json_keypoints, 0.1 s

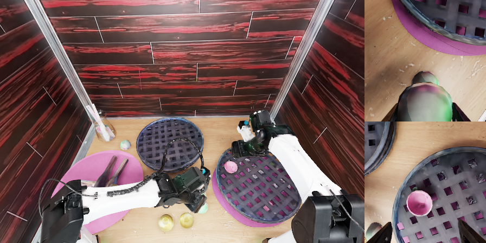R 348 -254 175, 35 18 -92, 16 -98 -13, 78. L 194 -65 97, 25 -44 -86, -71 -68 14, 59. Camera -75 -27 796, 70 3 -71, 2 -100 -3
{"right": {"points": [306.1, -275.1, 286.0, 339.8, -205.8, 181.9, 355.4, -301.3, 169.1]}, "left": {"points": [163.5, -12.4, 200.2, 165.2, -92.2, 102.2, 221.8, -38.0, 91.0]}}

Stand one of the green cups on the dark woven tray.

{"right": {"points": [286.5, -244.3, 306.5, 323.0, -150.1, 225.7, 308.8, -233.7, 179.5]}, "left": {"points": [168.5, 14.5, 231.9, 198.6, -94.0, 175.1, 242.7, -38.0, 144.5]}}
